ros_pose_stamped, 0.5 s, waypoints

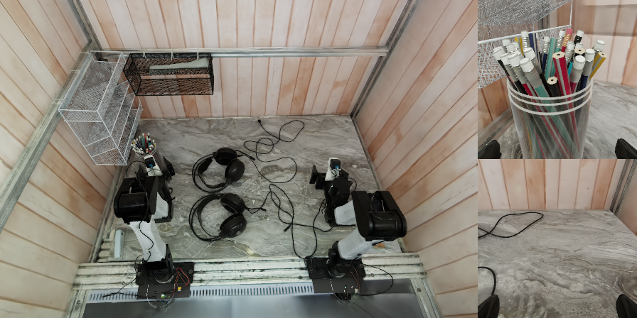R 366 -327 99, 97 -10 -21, -9 -100 3, 94. L 404 387 110, 92 39 -4, 39 -92 -1, 94. Camera -192 46 986, 57 -1 -82, -3 -100 0
right_pose: {position: {x: 0.3655, y: -0.3268, z: 0.0985}, orientation: {x: 0.777, y: -0.025, z: 0.628, w: 0.041}}
right_gripper: {position: 0.0936}
left_pose: {position: {x: 0.4044, y: 0.3866, z: 0.1096}, orientation: {x: -0.707, y: -0.139, z: -0.679, w: 0.139}}
left_gripper: {position: 0.0936}

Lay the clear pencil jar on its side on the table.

right_pose: {position: {x: 0.3655, y: -0.3268, z: 0.0986}, orientation: {x: 0.777, y: -0.025, z: 0.628, w: 0.041}}
left_pose: {position: {x: 0.4610, y: 0.4197, z: 0.1104}, orientation: {x: -0.705, y: -0.145, z: -0.679, w: 0.145}}
